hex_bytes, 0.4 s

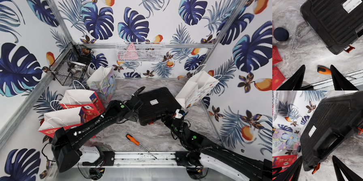R 206 676 299, -29 47 83, 66 73 -19, 72. L -35 638 293, 10 93 35, 94 3 -33, 64. Camera 798, 0 78 63, 100 0 0

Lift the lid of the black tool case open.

8E381381082481FA552427B6A379687A776D8A4426
